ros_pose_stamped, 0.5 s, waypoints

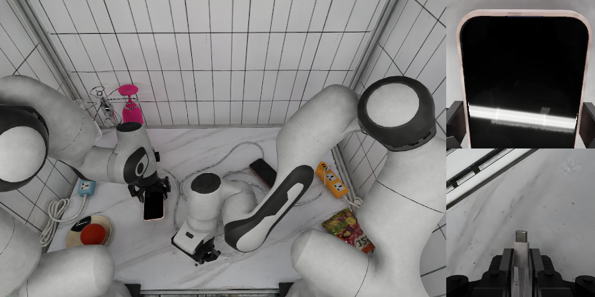R 124 29 63, -24 11 -96, 55 83 -4, 11. L 337 210 57, -17 -2 -99, 14 -99 0, 72. Camera -111 -49 892, 63 0 -78, -1 -100 -1
right_pose: {position: {x: 0.1243, y: 0.0286, z: 0.0625}, orientation: {x: -0.290, y: -0.948, z: -0.017, w: 0.133}}
right_gripper: {position: 0.0107}
left_pose: {position: {x: 0.3368, y: 0.2099, z: 0.0568}, orientation: {x: 0.994, y: 0.069, z: -0.085, w: 0.005}}
left_gripper: {position: 0.0719}

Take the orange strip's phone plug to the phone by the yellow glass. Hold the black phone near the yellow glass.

right_pose: {position: {x: 0.1784, y: 0.0120, z: 0.0715}, orientation: {x: -0.538, y: -0.833, z: 0.001, w: 0.125}}
right_gripper: {position: 0.0002}
left_pose: {position: {x: 0.3513, y: 0.1780, z: 0.0661}, orientation: {x: 0.971, y: 0.222, z: -0.084, w: 0.020}}
left_gripper: {position: 0.0319}
